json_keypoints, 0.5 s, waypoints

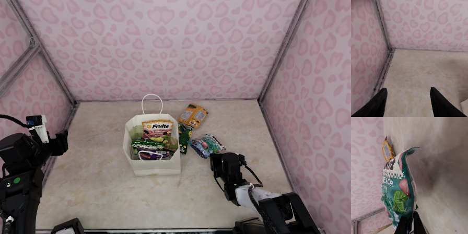R 325 -225 74, 84 24 -48, -47 -12 -87, 9. L 299 372 302, 93 8 -35, 9 -100 0, 64. Camera -116 -66 880, 64 1 -77, -1 -100 -1
{"right": {"points": [224.5, -253.5, 132.0, 332.3, -223.0, 86.6, 318.6, -226.5, 61.0]}, "left": {"points": [186.8, 362.5, 344.2, 302.3, 330.5, 301.7, 295.0, 414.3, 301.9]}}

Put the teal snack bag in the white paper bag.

{"right": {"points": [229.3, -261.8, 209.1, 334.6, -227.0, 161.4, 323.6, -235.9, 138.3]}, "left": {"points": [186.3, 362.0, 343.9, 301.8, 329.9, 301.7, 294.4, 413.5, 301.5]}}
